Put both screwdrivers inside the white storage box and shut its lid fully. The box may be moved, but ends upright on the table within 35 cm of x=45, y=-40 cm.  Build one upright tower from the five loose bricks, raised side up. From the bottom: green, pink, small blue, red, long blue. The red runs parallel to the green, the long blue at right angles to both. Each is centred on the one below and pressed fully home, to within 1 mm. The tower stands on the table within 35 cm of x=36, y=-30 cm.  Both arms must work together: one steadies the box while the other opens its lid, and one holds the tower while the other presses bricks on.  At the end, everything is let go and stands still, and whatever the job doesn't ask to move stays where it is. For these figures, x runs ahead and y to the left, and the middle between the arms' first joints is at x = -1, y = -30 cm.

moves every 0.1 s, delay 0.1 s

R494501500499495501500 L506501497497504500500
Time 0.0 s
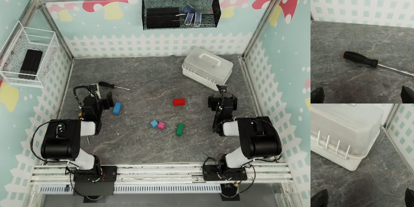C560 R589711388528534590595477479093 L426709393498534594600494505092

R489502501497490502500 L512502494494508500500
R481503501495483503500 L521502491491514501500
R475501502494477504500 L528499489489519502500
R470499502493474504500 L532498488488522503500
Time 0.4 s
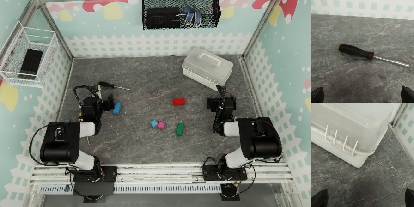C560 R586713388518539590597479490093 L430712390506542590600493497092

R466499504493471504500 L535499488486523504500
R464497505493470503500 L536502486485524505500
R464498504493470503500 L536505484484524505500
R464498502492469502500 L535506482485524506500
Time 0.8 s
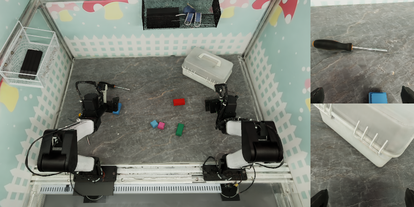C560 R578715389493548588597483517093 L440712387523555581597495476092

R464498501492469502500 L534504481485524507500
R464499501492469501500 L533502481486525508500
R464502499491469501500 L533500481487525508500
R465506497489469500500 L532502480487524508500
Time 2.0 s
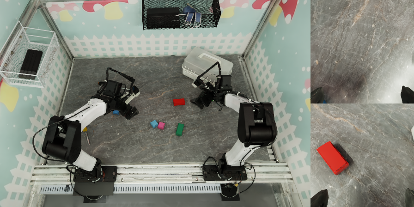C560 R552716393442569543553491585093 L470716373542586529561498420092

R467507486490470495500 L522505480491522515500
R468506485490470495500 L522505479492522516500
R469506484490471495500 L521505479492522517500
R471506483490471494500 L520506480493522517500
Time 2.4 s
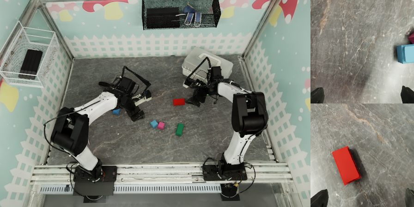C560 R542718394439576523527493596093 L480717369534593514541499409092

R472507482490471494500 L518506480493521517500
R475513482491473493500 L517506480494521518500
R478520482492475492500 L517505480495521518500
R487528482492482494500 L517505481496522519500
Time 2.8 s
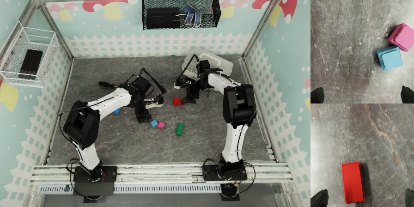C560 R533720393441580504500495600093 L489719364522597505520500402092

R495531484493489496500 L516505481496522519500
R501522487494494498500 L515504481497521519500
R501512490496497499500 L514504481498521519500
R501507491496498499500 L513504481499521520500
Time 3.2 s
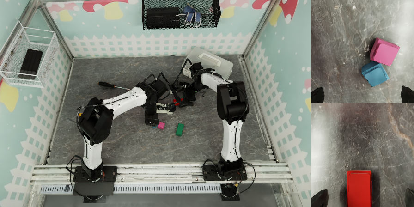C560 R531726391443582497491497600093 L499720360508600502497502400092

R501506491496499500500 L512504482499521520500
R501506491496499500500 L503503487499515516500
R501506491495499500500 L498508489499512514500
R500504492496499500500 L496510490499510513500
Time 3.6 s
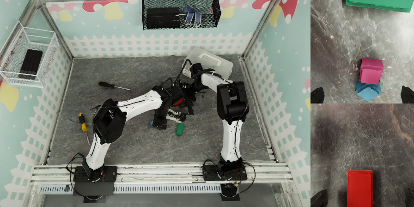C560 R532727391444583496490498599093 L506721355497600503479502402092

R500503493496499500500 L499512493499509512500
R499502495 L499511494499508510500
R499501497 L497509493498506508500
L494507495498503506500
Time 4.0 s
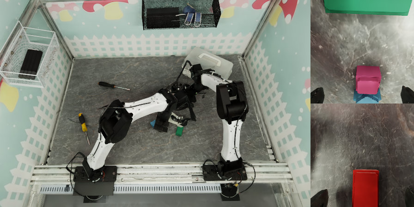C560 R532728389444583493489501599093 L507725354490599504472501404092

R499498501 L494508497498502505500
R499497502 L494510497498502504500
R498497502 L494512497498502504500
R498497502 L493514496498501504500
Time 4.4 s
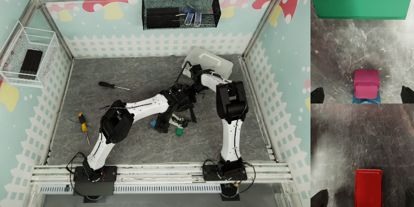C560 R532729389445583492489502599093 L508726355490599505471502404092

R498497503 L492512495498501505500
R499498503 L492510495497501505500
R499498502 L492508496497501505500
L492507496497501505500
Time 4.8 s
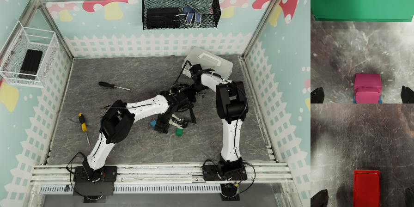C560 R532728389444583493489501599093 L508728355490599505471502404092

L492506495498501505500
L493506495498501504500
L493504496498501504500
L493504496498501503500
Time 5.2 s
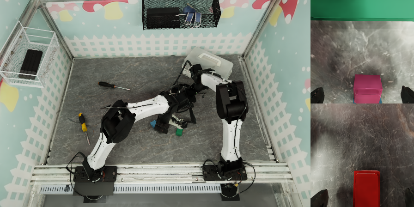C560 R532728389444582493489501599093 L507729355488599505471501404092

L494502496498501503500
L496501497
L498500499
hold
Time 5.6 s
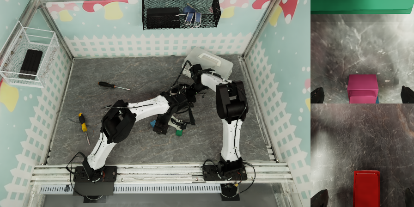C560 R532728389444582493489501599093 L506730354486599503470499405092

hold
hold
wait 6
L501502501500500499486
L501505501500501499486
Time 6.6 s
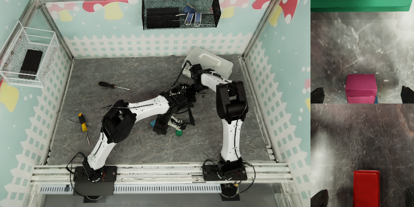C560 R532728389444582493489501599093 L505730353485599503470498405086

L501506501500501499486
L501507500500501499493
L500506500
L499505499
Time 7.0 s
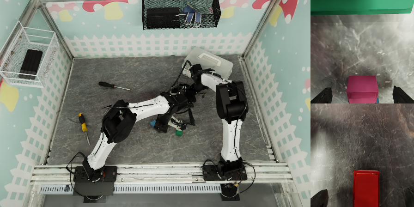C560 R532728389444582493489501599093 L506730354486599503469499405073

L499505499500500500460
L499505499500500500460
L499505499500500500460
L499504499500500500467
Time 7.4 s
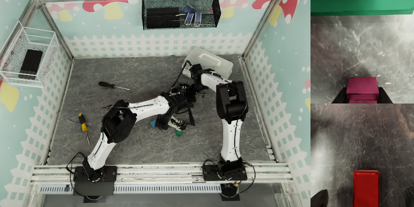C560 R532728389444582493489501599093 L506731354486599503469499405031

L499503499500500500471
L499503500500500500471
L499503499500500500471
L498488500500499500490
L496474500500498501490
L488468502500490500490
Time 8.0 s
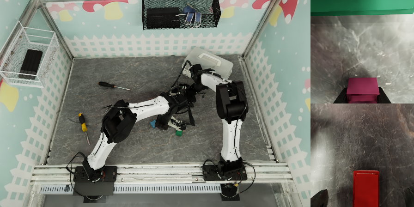C560 R532728389444582493489501599093 L505730353485599503469498405031

L481464505501482500490
L474469507502475499490
L471471508502471498490
L470475506502470498490
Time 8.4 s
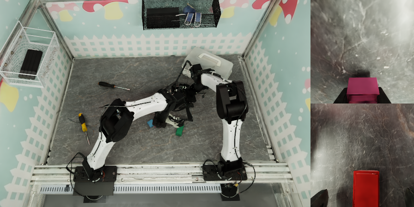C560 R532728389444582493489501599093 L499726355483599500485498401030

L471480504502470498490
L472483504501470498490
L473483504502470497490
L474482505502470496490
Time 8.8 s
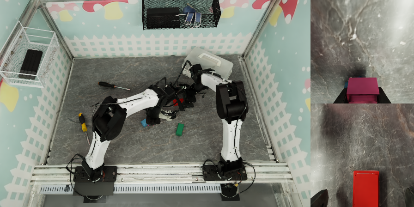C560 R532728389444582493489501599093 L489725357481598496512498401030

L475482505503470496490
R500504500500501500485 L477482506503470496490
R499508500500502500485 L478483507503470496490
R499510499500502500486 L477484507503470496490
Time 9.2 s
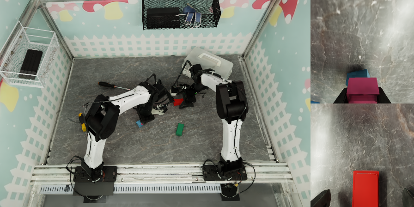C560 R532729389444582493489501599079 L480724359483598491539499408030

R499508500500502500493 L477484507503469497490
R500505502 L477484507504470497490
R500503502 L477484507504470497490
R500502501499501500460 L476485506504470497490
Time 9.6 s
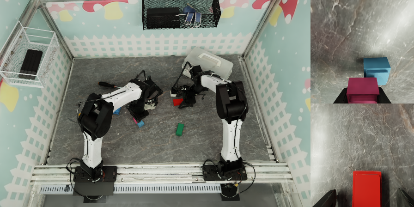C560 R532730389443582495490500600073 L472723361485598487563499422030

R500502500499501500460 L477484507504470497490
R500502500499501500460 L477485508504470497490
R500502499499501500466 L477485508504470497490
R500502499499501500470 L477486508504470497490
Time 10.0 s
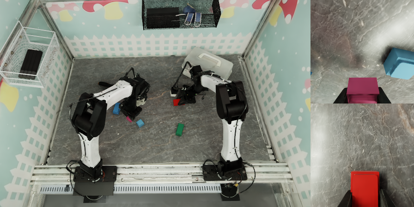C560 R532730390443582495490500600031 L463723363489598484582500443030

R500502499499501500470 L476485507504470498490
R497488499499502500470 L477485508504470498490
R495473498499503500490 L476485508504470498490
R481471495499509499490 L478486507504472498490
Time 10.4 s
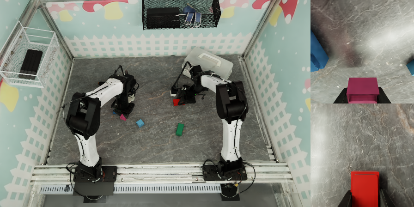C560 R531730389443582494492502600031 L454722365493598482595501468030

R467469493501515500490 L479486506504473498490
R464470496504515500490 L485486505504478498490
R463475500505519499490 L485486506504479499490
R463481507506523499490 L483486506504478499490
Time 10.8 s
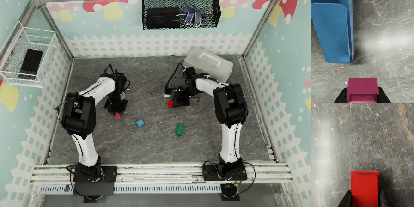C560 R520726383443582496503507600031 L448722366497598482599501489030

R470485508506522499490 L484487505504480499490
R467483509507523500490 L483486506504479499490
R463480511508525500490 L482486506504478499490
R467478513509523501490 L485486506504480499490
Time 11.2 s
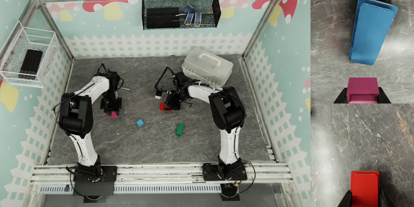C560 R510728380447584505522508597031 L442722367500598481600502508030

R464477512509523501490 L483486506504479499490
R463477513509525501490 L483485507504478499490
R468477514509523501490 L484485507505480499490
R465477512510524502490 L483485507505479499490
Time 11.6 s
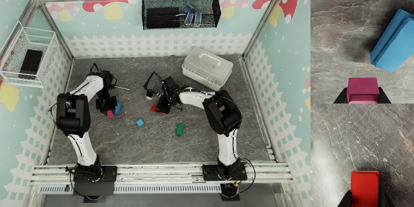C560 R498728377451586514539507592031 L436722368503598481596502527030

R462477513510526502490 L482485508505478500490
R466477516510524503490 L484485507505480500490
R461477516509525503490 L483485508504479500490
R462481517509525503490 L483485509504480500490
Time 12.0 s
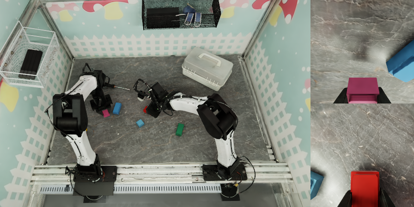C560 R487726375455586525555504584031 L431722369505598482590503544030

R465485516508524502490 L484484509505481500490
R472491512507521502490 L486484510505483500490
R479495512506518501490 L490485509505486500490
R485497514506516501490 L492485510505488500490
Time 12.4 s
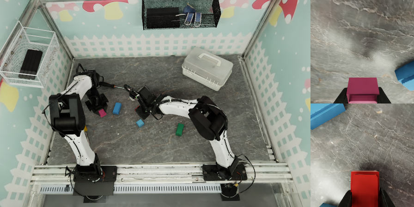C560 R477727374460586533568503573031 L426722370507598483582504557030

R488496515507513501490 L493485510505490500490
R490491514507510502490 L494485510505492500490
R492490513507507502490 L496485509505494500490
R494493513507505502490 L498486507504495500490
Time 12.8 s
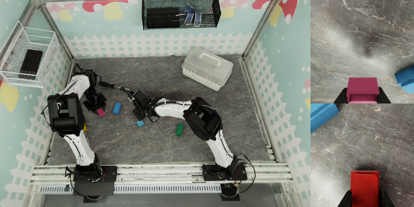C560 R475729374464586536574502567031 L425721370508598484579503561030

R494496513507504502490 L498487507504496500490
R494499512507503501490 L498486507504496500490
R495502511506503501490 L498486507504496500490
R497502510506502500490 L498488505504497500490
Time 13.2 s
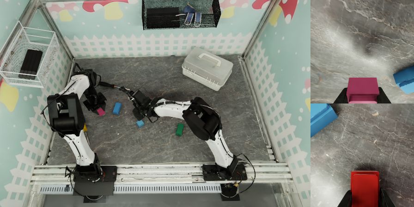C560 R474730376463585539575502566031 L425720372508599486578502563030

R498502508505502500490 L499491501502498500490
R500502507504502499490 L500493499
R501502506504502499490 L500496499
R501502506504502498490
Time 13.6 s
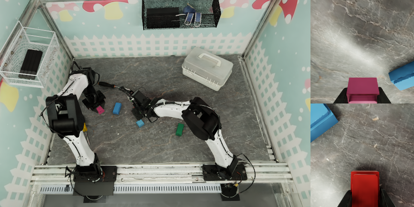C560 R473730376462584540575502566031 L424718372509599488576501564030

R501502506504502498490
R502502505503502498490
R502501503
R502501502
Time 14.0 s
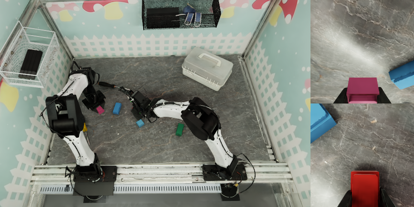C560 R473730377463583542576500565031 L424718372509599488576501564030

R502501501
R502501501
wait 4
R501501500500500500524
R501501500500500500524
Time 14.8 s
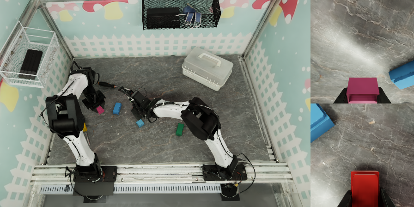C560 R473730378464583543576499565032 L424718372509599488576501564030

R501501499500500500521
R497494500
R497494500
R497494501
R498480501
R498465501
R509447504501502502500
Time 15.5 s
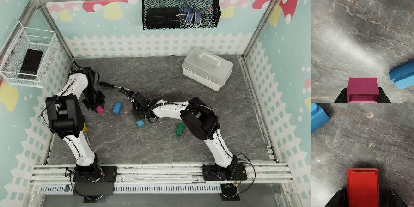C560 R475732377467584542576498564053 L424718372509599488576501564030

R519428508501505503500
R514432510503505505500
R520426514504508506500
R528430513503510504500
